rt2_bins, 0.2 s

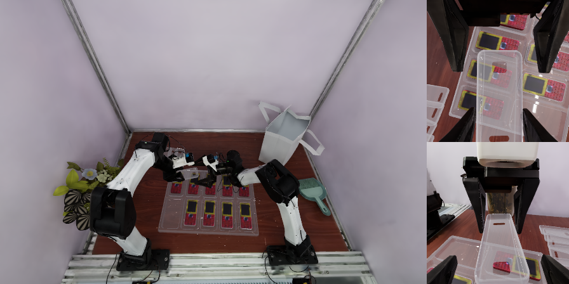R 320 99 155, -17 98 -1, 98 17 0, 94. L 311 164 164, 8 -51 -86, -98 -18 2, 52. Camera -127 56 903, 65 -5 -76, -4 -100 3

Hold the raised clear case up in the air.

0 128 128 128 128 128 128 1 128 129 126 129 129 128 121
